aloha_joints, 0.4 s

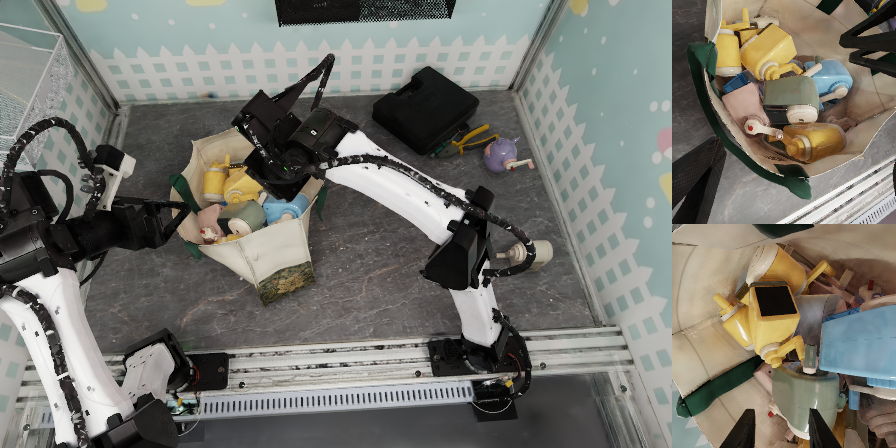R joints 55 118 126 -65 5 89, 297 105 239, 37 40 -84, -47 -70 -54, 31. L joints 25 50 70 -77 53 22, 204 256 303, 65 -56 -51, -38 -82 42, 92. Camera -158 1 873, 49 -3 -87, -6 -100 0
[0.434, 0.881, 1.216, -1.335, 0.924, 0.389, 0.97, 0.964, 2.054, 2.204, -1.139, 0.095, 1.552, 0.33]

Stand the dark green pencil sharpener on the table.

[0.434, 0.881, 1.216, -1.335, 0.924, 0.392, 0.98, 0.978, 2.220, 2.288, -1.202, 0.213, 1.513, 0.34]
